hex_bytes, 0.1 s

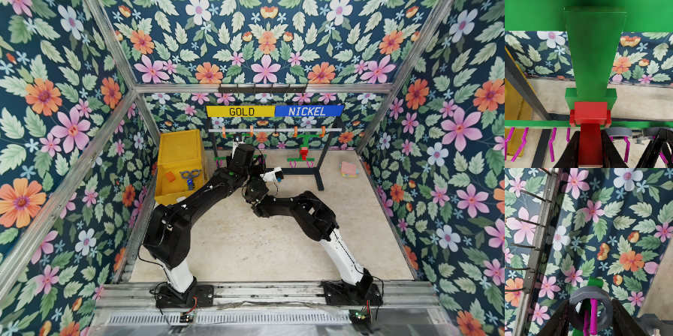R 44 692 613, 25 -14 96, 29 95 6, 40. L -50 636 592, -4 43 90, 100 -2 6, 16. Camera 886, 0 77 63, 100 0 0

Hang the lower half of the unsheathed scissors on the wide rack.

8008027FB8027FC809B02800800800800800800FDA
